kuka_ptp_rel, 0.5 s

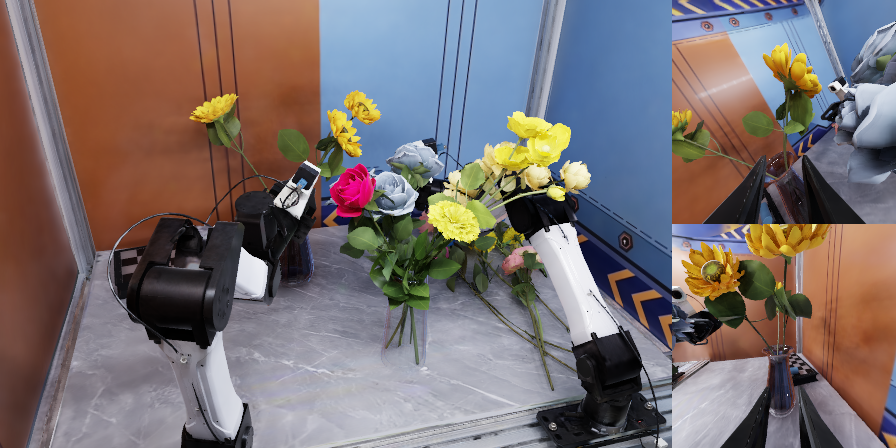R joints 5 143 96 82 -70 37, 532 -100 228, 19 96 21, 98 -18 -4, 29. L joints -23 81 35 57 11 26, 380 115 304, 82 -54 21, -40 -79 -47, 39. Camera -512 271 721, 85 -21 -48, -24 -97 0

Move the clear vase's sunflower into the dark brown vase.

R: GRIP(30.2)
L: PTP_REL {A1 0.10, A2 -0.12, A3 0.01, A4 -0.10, A5 0.08, A6 -0.02}
L: GRIP(39.8)
